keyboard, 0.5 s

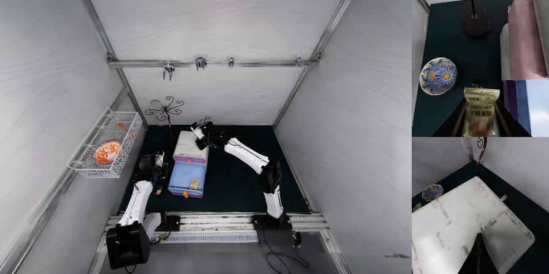R -49 663 514, -53 68 50, 69 0 72, 0. L -268 770 393, 2 77 64, 99 5 -9, 41. Camera 903, 0 77 64, 100 0 0

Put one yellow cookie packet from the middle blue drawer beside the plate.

L> d9 f77 w80 k18 q1 l2 x4
